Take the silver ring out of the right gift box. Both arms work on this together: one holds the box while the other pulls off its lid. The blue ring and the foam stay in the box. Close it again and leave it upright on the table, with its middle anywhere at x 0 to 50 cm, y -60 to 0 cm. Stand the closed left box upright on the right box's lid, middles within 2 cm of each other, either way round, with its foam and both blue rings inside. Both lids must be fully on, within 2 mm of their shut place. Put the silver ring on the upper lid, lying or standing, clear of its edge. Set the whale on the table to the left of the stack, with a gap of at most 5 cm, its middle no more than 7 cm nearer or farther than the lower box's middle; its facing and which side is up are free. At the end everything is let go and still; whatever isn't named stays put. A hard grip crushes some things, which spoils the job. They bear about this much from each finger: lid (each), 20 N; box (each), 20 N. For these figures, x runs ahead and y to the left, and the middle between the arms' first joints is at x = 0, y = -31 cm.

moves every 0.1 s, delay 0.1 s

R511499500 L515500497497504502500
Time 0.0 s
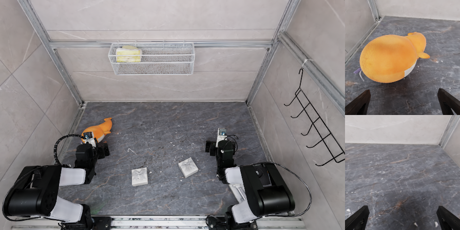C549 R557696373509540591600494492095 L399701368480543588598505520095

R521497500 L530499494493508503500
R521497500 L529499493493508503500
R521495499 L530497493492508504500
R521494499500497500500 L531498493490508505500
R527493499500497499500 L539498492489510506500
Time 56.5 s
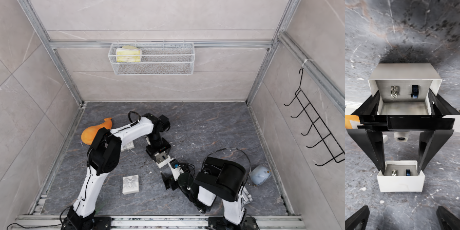C549 R496710337446539574581501559094 L484711354518595476583499556069

L503502499
L501501500
hold
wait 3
R495502506499499499500
R491504511498498499500
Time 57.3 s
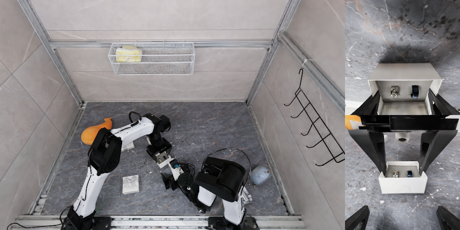C549 R495710337446539574581501559094 L485711354518595475583499556069

R491505510497498499500
R494509510497498497500
R496512507497498496500
R496512508497498496500
R496510507498498496500
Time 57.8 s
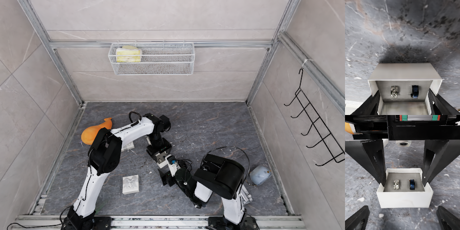C549 R492710342444539573580502560094 L485711354518595475583499556069

R498508505498498497500
R497508505498499497500
R498509505498499497500
R497509506499499497500
R499508505
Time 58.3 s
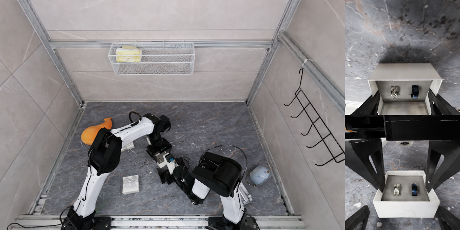C549 R490711344444541572579503561094 L485711354518595475583499556069

R500506503499500497495
R501504501499500498495
R501503501500500498495
R501503501500500498495
R501503501500500498495
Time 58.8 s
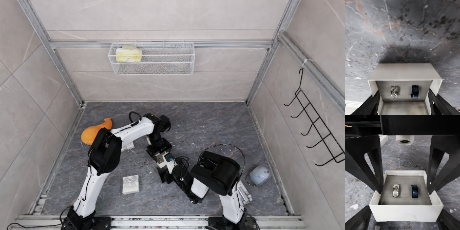C549 R489712345444541572579502561086 L485711354518595475583499556069

R501503501499500499495
R501503500499500499495
R501502500499500499495
R501502500500500499495
R500501500500500500495
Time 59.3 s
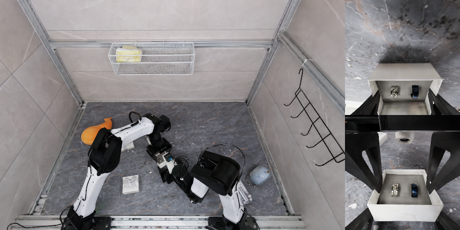C549 R489713345445542572579501561079 L485711354518595475583499556069

R500500500500500500495
R500499501500500501495
R500498501501500501495
R500498500501500501495
R499498500501500501495
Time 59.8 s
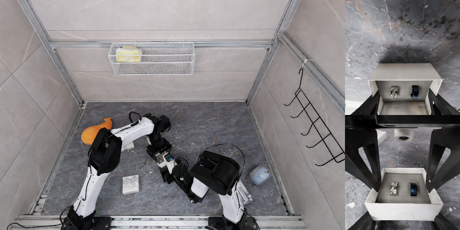C549 R490714345445543572580501561070 L485711354518595475583499556069

R499498500
R499498500
R499498500
R499498499
R499498499
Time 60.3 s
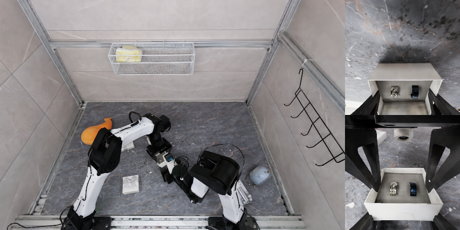C549 R490714345445543572580501560069 L485711354518595475583499556069

R499498500
R499498500
R499498500
R499498500
R500498500
R500498500
R500498500
R500498500
R500498500
hold
R500498500
R499498501
R499498501
R499498501
hold
hold
R499498500
R499498500
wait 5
L500501500500500500516
L500501500500500500516
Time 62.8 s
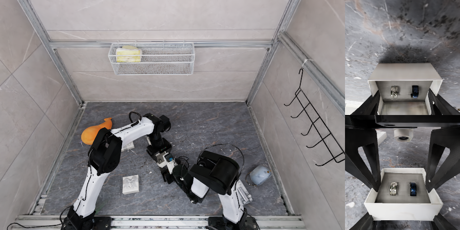C549 R490713345445542572580501561068 L485712354518595475583499556072

L500499500500500500509
R501503499 L501493501
R501504499 L501492501
R501504499 L501492501
R501504499 L500488502
R501504499 L499483504
R501504499 L498476506
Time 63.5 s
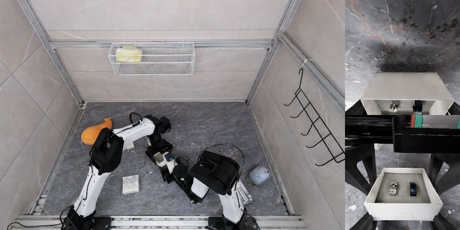C549 R490712345444541572580501561068 L485714353517595473583501556084

R501503500 L496469508
R501502500 L490470505502500499495
L483473499501500499495
L483478499500500500495
L486481500500500500495
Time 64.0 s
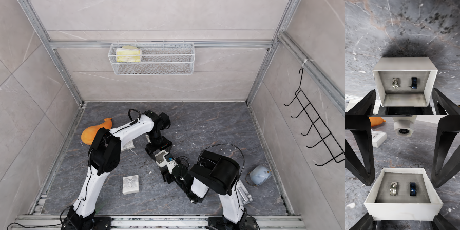C549 R490713345445542572580501561068 L484707354518595474584499555079

L492487501500500500495
L495489501501500499495
L496489502501500499495
L497489503502499499495
L497490503502499499495
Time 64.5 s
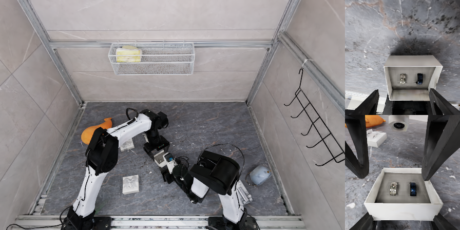C549 R490713345445542572580501561068 L482706354517595473584500555070

L497490503502499499495
L498492502501499499495
L498496501500500500495
L499500500500500500495
L501501500500500500495
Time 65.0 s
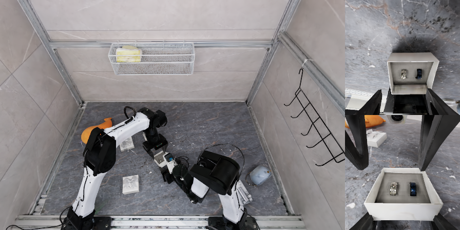C549 R490713345445542572580501561068 L481703354518595474583499555062

L501501501500500500495
L501501501500500500495
L501501501500500500495
L501501501500500500495
L501501501500500500495
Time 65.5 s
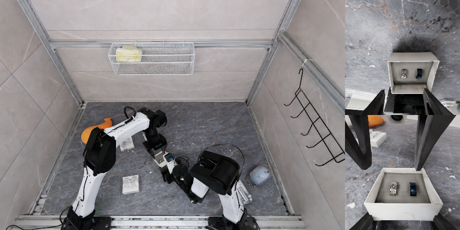C549 R490713345445542572580501561068 L481703354518595474583499555053

L501501500500500500495
L500502500500500500495
L500502500500500500495
L500502499500500500495
L500502499500500500495
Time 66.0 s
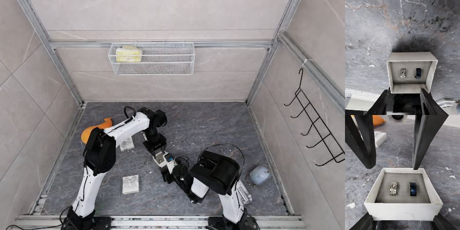C549 R490713345445542572580501561068 L481703354519595475583498555045

L500502500500500500495
L500502499500500500495
L500502500500500500495
L500502499500500500495
L500502499499500500495
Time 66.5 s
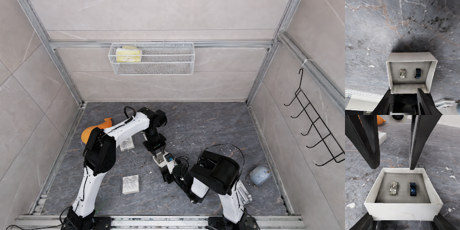C549 R490713345445542572580501561068 L481703355519595475583498555037

L500501499499500500495
L500500499500500500495
L500500500500500500495
L500500500500500500495
L500500500500500500495
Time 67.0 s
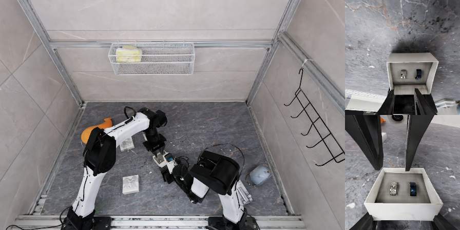C549 R490713345445542572580501561068 L481703354519595475583498555027

L500500500500500500495
L500500500500500500495
L500500500500500500495
L500500500500500500495
hold
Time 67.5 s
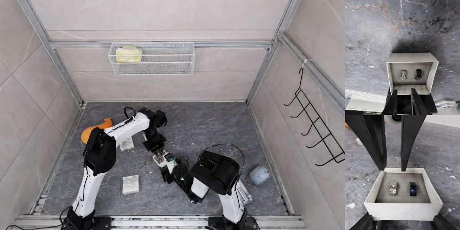C549 R490713345445542572580501561068 L481703354519595475583498555019

hold
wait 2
L501507498500500501500
L501512497501500501500
L501515496
L502514498502499501500
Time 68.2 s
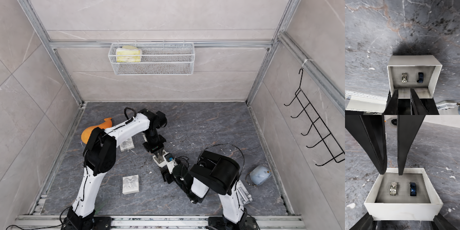C549 R490713345445542572580501561068 L480706353517595473583500555018

L504509500503499500500
L506507500503499500500
L506506499
L505505499
L504506498
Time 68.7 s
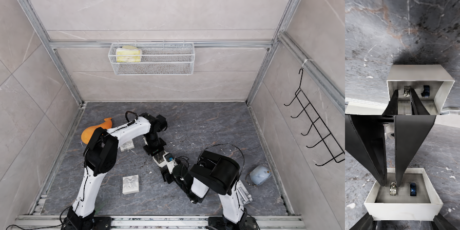C549 R490713345445542572580501561068 L481711353517595475583500555018

L503503499
L504500500
L504498500
L504498500
L504498500
L503498500
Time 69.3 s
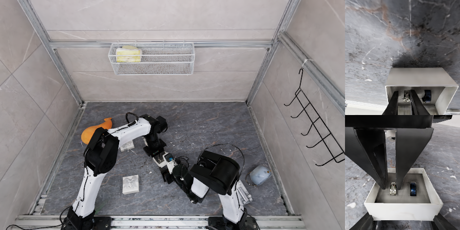C549 R490713345444542572579501561068 L481712353517595475583500556018

L503498500
L503498500
L502498500
hold
hold
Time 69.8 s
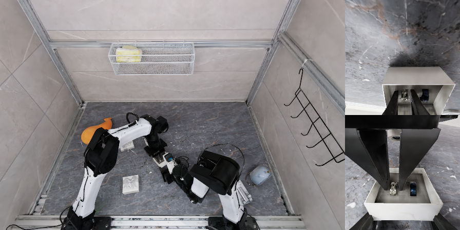C549 R490713345445542572579501561068 L482712353517596476583499556018

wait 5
L499500499500500500495
L499500499500501500495
L499500500500500500494
L500501501500500500495
L500501500500500500495
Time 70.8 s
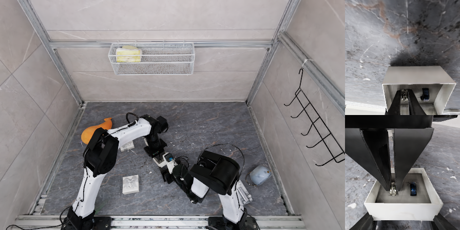C549 R490713345444542572579501561068 L482711353517596477583499556009

L500501500500500500495
L500501500500500500495
L500501500500500500495
L500501500500500500495
L500501500500500500507
L500499501
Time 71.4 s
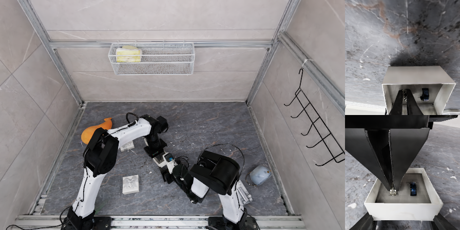C549 R490713345444542572579501561068 L482711353517596477583499556007

L500498501
L499495502
L499493502
L498490503
L497487504
L497483505
L497480505
L490476502502501498500
